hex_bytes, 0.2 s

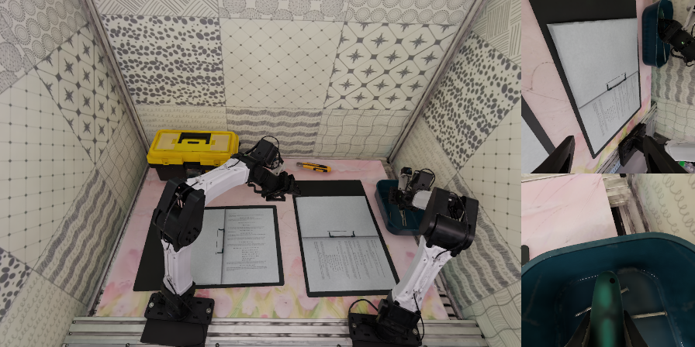R 578 857 656, 12 74 66, 98 2 -20, 26. L 122 717 542, 72 70 3, 69 -71 -16, 65. Camera 902, 2 75 67, 100 -3 0

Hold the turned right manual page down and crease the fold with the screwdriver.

7D07FD83B807804806FFF8087ED8118147F57F64CD
